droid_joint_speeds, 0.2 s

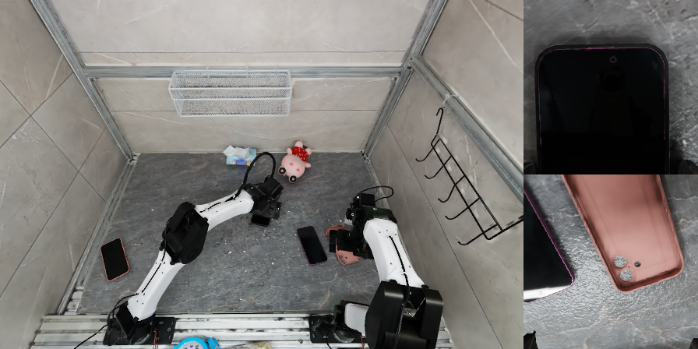R joints -10 73 52 -66 -1 -1, 207 -341 99, 7 1 -100, -17 -99 -2, 91. L joints -46 141 117 -44 -13 -28, 421 -71 15, 41 -9 -91, -26 -97 -2, 91. Camera -117 -57 888, 64 -1 -77, -1 -100 0

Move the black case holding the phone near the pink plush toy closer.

[0.00, 0.00, 0.00, 0.00, 0.00, 0.00, 0.00, 0.01, 0.02, 0.04, -0.03, 0.00, 0.01, 0.04]
